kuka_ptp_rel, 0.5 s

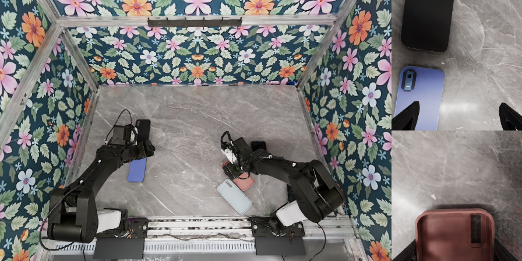R joints 31 87 37 -22 -1 -5, 247 -155 16, 25 18 -95, 58 -81 0, 75. L joints -5 75 41 -27 13 -19, 299 241 87, 44 -26 -86, 11 -94 33, 94. Camera -121 10 970, 51 0 -86, -1 -100 -1

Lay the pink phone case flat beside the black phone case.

R: PTP_REL {A1 -2.77, A2 -3.91, A3 6.25, A4 -8.47, A5 -4.97, A6 1.65}
R: GRIP(58.1)
L: PTP_REL {A1 -0.16, A2 0.52, A3 -2.34, A4 8.82, A5 6.81, A6 -7.71}
L: GRIP(95.2)
